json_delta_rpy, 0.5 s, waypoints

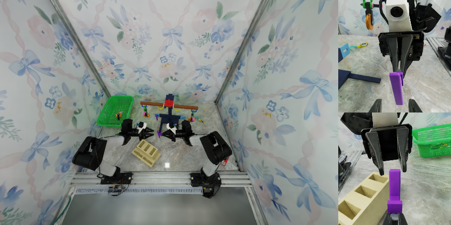R 270 -13 151, 3 99 -15, 99 -5 -14, 7. L 273 70 169, 5 -99 -12, -100 -6 5, 31. Camera -121 -56 898, 63 0 -78, 0 -100 0

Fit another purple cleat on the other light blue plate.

{"right": {"position": {"x": -3.6, "y": 0.1, "z": 21.8}, "rotation": {"roll": 3.5, "pitch": -8.2, "yaw": 2.4}, "grip": 0.00}, "left": {"position": {"x": -5.9, "y": -4.7, "z": 6.7}, "rotation": {"roll": -1.4, "pitch": -2.5, "yaw": -3.2}, "grip": 0.35}}
